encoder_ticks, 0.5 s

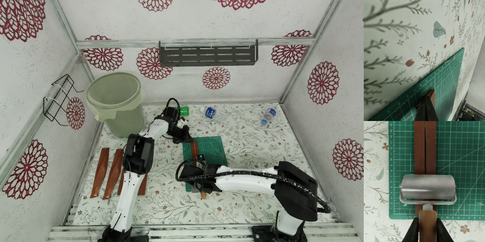R joints 61 102 64 -42 19 60, 215 -27 55, 38 -1 -92, 0 -100 1, 23. L joints -21 150 122 -43 43 -24, 473 -8 20, -4 -73 -68, -8 -68 73, 0. Camera -104 68 878, 64 -3 -77, -7 -100 -2
2744,3214,2778,1566,2260,2729,23,1805,3756,3434,1557,2542,1774,0

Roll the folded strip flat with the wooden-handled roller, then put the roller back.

2637,3285,2871,1563,2214,2601,0,1804,3754,3420,1552,2520,1772,0
